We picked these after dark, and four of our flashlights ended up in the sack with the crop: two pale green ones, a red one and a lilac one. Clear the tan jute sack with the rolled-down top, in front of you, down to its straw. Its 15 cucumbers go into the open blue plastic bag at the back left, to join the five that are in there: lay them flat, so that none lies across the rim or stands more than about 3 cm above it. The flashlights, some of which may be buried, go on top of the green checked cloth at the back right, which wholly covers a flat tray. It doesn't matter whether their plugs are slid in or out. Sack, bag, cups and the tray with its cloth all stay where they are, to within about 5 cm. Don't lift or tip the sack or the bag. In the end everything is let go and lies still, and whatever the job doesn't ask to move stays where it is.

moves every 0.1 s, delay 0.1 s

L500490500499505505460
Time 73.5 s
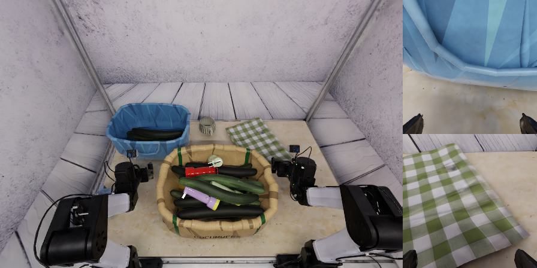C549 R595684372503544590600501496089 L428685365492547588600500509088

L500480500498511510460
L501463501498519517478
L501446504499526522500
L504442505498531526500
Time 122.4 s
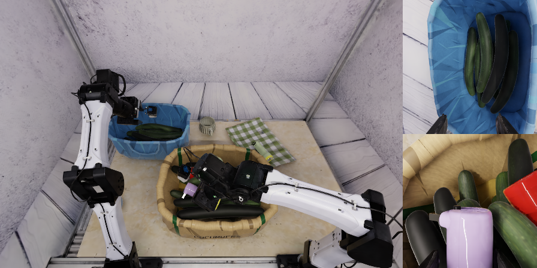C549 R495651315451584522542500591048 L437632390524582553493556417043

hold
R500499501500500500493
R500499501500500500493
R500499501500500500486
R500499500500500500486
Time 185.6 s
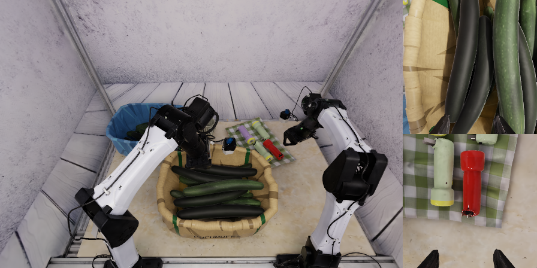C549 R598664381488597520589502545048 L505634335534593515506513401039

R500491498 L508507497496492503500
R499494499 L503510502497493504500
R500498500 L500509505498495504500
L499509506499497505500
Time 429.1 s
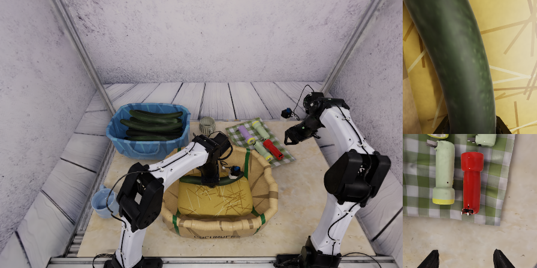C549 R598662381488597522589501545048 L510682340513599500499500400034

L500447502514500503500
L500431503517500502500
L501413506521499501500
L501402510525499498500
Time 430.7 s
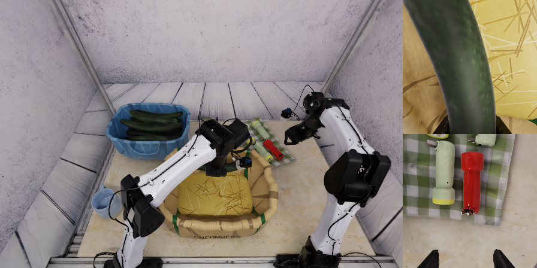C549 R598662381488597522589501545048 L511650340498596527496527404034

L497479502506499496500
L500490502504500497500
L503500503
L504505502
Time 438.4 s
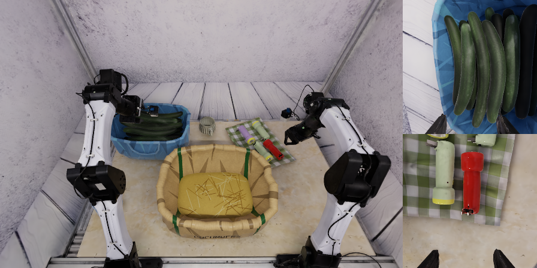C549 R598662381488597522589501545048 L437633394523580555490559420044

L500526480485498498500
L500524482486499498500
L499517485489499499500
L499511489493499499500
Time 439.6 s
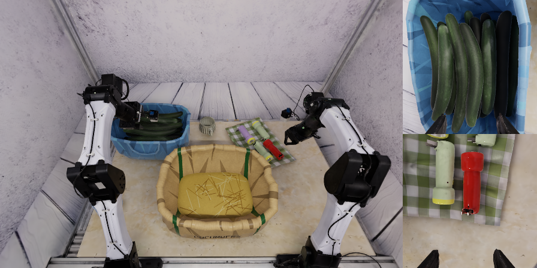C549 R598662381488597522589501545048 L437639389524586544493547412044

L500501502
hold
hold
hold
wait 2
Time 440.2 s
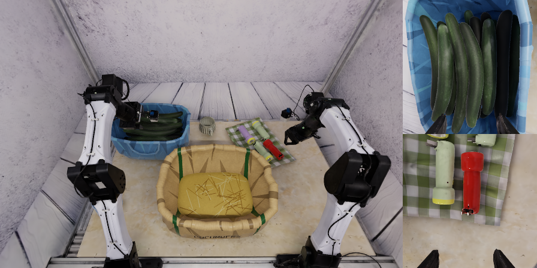C549 R598662381488597522589501545048 L437640389524586545493547412044

hold
hold
hold
hold
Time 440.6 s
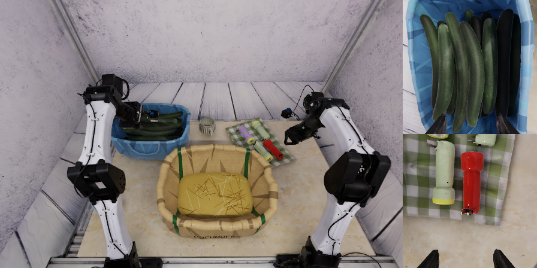C549 R598662381488597522589501545048 L437640389524586545493548412044

hold
hold
hold
hold
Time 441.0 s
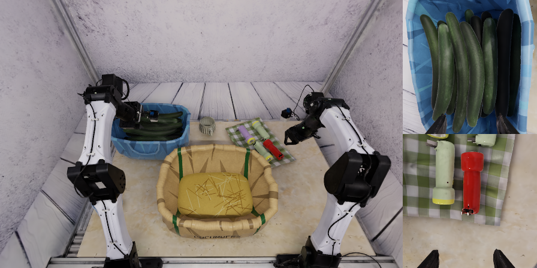C549 R598662381488597522589501545048 L437640389524586545492548412044

hold
hold
hold
hold
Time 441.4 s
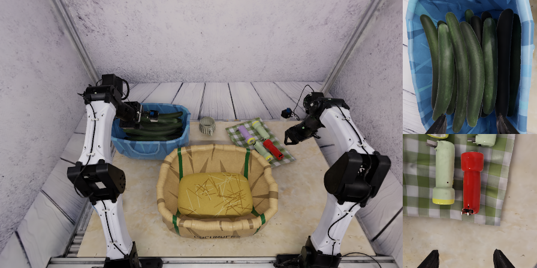C549 R598662381488597522589501545048 L437640389524586545492548412044

done
